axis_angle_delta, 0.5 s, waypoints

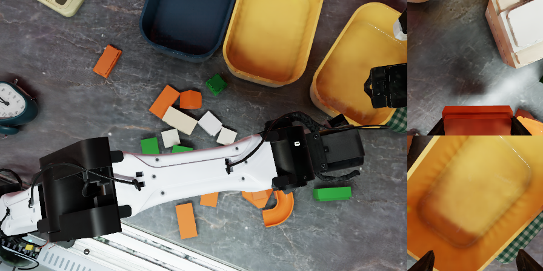R 453 -230 119, 26 10 -96, 49 -87 4, 79. L 273 -107 54, 18 -17 -97, -61 -79 2, 62. Camera 154 22 743, 14 4 -99, 36 -93 2

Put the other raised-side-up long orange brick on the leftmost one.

right position: 0.0 0.0 0.0; rotation: 0.94 0.12 0.32 0.1; gripper: 7.9
left position: 1.4 11.7 7.9; rotation: 0.00 0.06 1.00 36.9; gripper: 2.2
